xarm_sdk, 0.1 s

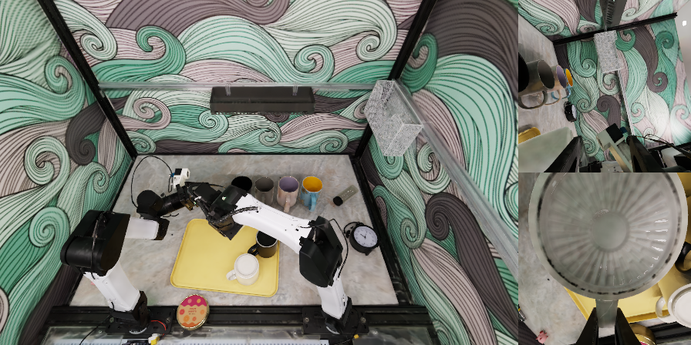R 246 49 164, 23 16 -96, -57 -78 -26, 15. L 359 110 233, 37 -92 14, -23 6 97, 48. Camera -133 -67 898, 65 0 -76, 0 -100 0
right.set_servo_cartesian([245.7, 49.5, 163.7, -164.7, -5.3, -37.4])
right.set_gripper_position(135)
left.set_servo_cartesian([359.3, 109.9, 232.9, 81.7, -11.1, 23.6])
left.set_gripper_position(431)

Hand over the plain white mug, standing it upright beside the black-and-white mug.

right.set_servo_cartesian([266.6, 41.6, 213.1, -147.7, -4.1, -29.0])
right.set_gripper_position(0)
left.set_servo_cartesian([358.7, 109.2, 230.9, 82.0, -11.2, 23.3])
left.set_gripper_position(434)
